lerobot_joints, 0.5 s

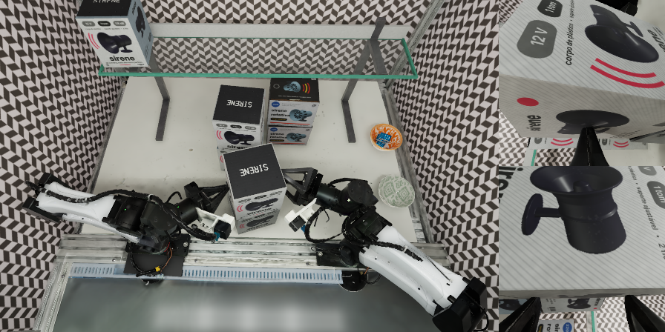R joints 43 28 14 19 -28 -92, 139 -68 252, 33 94 6, -9 -3 100, 75. L joints -100 29 32 -20 -51 61, 96 83 260, 66 -72 -19, -33 -5 -94, 0. Camera -172 3 919, 46 3 -89, 6 -100 0
{"right_j1.pos": 43.1, "right_j2.pos": 28.0, "right_j3.pos": 13.7, "right_j4.pos": 18.8, "right_j5.pos": -27.6, "right_j6.pos": -92.4, "right_grip.pos": 80, "left_j1.pos": -100.3, "left_j2.pos": 29.1, "left_j3.pos": 31.6, "left_j4.pos": -20.0, "left_j5.pos": -51.4, "left_j6.pos": 60.6, "left_grip.pos": 0}

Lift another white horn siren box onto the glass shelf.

{"right_j1.pos": 46.5, "right_j2.pos": 29.7, "right_j3.pos": 16.1, "right_j4.pos": 18.4, "right_j5.pos": -30.4, "right_j6.pos": -92.7, "right_grip.pos": 81, "left_j1.pos": -99.0, "left_j2.pos": 31.2, "left_j3.pos": 33.1, "left_j4.pos": -15.3, "left_j5.pos": -46.5, "left_j6.pos": 64.0, "left_grip.pos": 0}
